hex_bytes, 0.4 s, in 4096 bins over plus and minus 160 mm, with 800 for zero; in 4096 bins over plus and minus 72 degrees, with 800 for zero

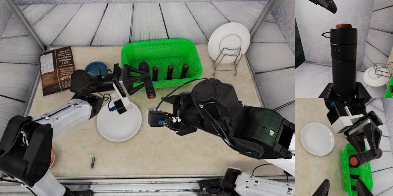R 47 468 235, -62 58 53, 5 -64 77, 37. L -12 487 345, 99 -17 0, 17 98 -4, 27. Camera 800, -1 87 49, 100 1 0

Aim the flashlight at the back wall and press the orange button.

82970385C7398663E49618077FD805800800800FFF
